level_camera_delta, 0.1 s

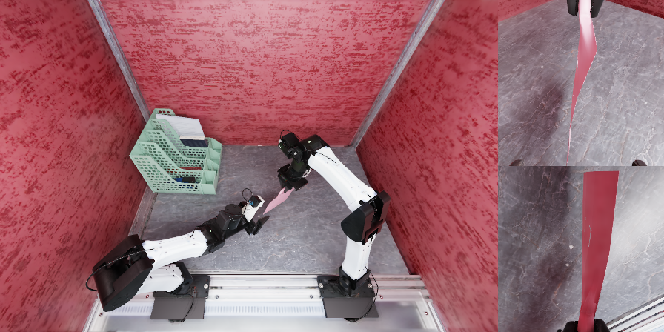R 151 672 430, -20 98 -2, 61 11 -78, 8. L 54 727 358, 73 37 58, 62 -1 -78, 64. Camera 890, 1 78 63, 100 -1 0

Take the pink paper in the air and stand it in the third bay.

R499502501500500500492 L501492501503500498499
